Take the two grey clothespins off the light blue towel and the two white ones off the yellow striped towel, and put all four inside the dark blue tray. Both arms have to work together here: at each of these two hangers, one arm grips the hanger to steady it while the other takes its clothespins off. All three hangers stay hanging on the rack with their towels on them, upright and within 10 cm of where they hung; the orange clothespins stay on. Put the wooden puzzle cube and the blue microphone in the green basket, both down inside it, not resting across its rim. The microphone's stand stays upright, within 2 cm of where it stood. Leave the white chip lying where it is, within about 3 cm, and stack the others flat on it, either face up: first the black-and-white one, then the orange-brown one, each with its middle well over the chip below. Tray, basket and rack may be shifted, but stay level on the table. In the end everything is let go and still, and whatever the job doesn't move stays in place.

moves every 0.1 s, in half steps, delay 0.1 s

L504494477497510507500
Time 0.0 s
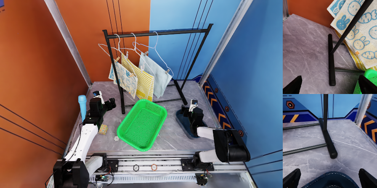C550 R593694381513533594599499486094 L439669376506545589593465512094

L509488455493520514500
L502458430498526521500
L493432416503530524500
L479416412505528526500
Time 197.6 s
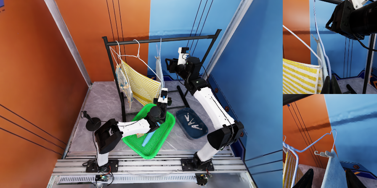C550 R544606410462504592590522537056 L533630372519470594598497479004

R495498538527484482508 L498502498
R493514528522482486514
R491520516518484490514
R493524514517484493507
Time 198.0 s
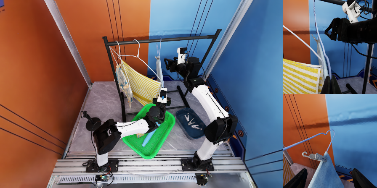C550 R545610417456500590589513543077 L532630371520471593598498478004

R493536516511486494500
R497536517509488494500
R498532513505490495500
R497528507505492497500
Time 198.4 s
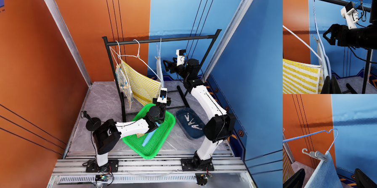C550 R545613419451498587586509549080 L532630371521471593598498478004

R497526505504494499500
R499530506
R502530508
R502530508502496500500
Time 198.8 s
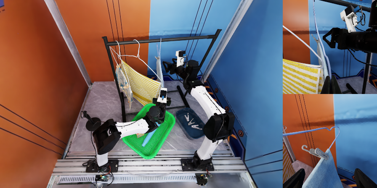C550 R544615420448497585585508552080 L532630371521471593598498478004

R502528508
R501524506
R501520504
R500518502
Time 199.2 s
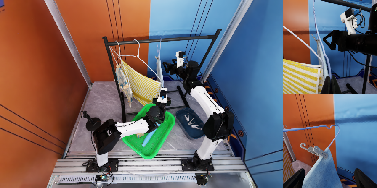C550 R545617421447496585584508553080 L532630371521471593597498478004

R501518504
R501518504
R501516504
R500510502
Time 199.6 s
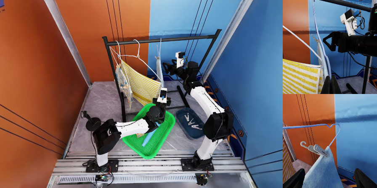C550 R544618420446496584584508554080 L532630371521471593597498478004

R500504502
hold
hold
hold
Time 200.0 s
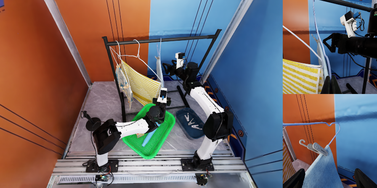C550 R544619421446496584584508554080 L532630371521471593597498478004

hold
R489502506496508493500
R478504514493514487500
R465496519493516487500
R451482518497514486500
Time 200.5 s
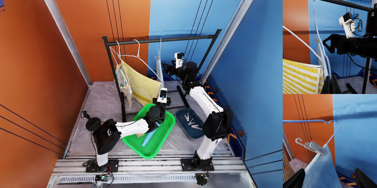C550 R543620422449499586586506551080 L532630371521471593598499478004

R454482515498512490500
R463486520498510492500
R472494522497508496500
R476498523497506496500
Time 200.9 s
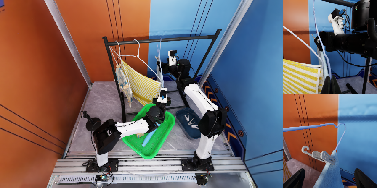C550 R535618425451501587587503549080 L532630371521471593598499478004

R480498514498506498500
R482496512
R482498512
R482498514
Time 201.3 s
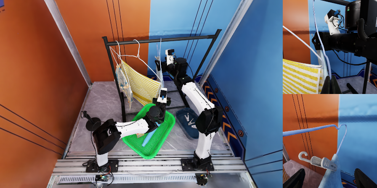C550 R533618428452501588588502548080 L532630371521471594598499478004

R482498512
R484496509
R484494509
R487492505
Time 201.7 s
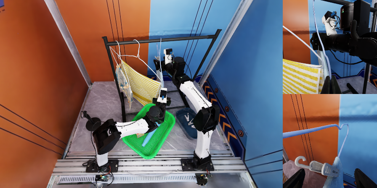C550 R531619431453501588588502547080 L532630372521471594598499478004

R490492500
R491494498
R493494497
R491494498
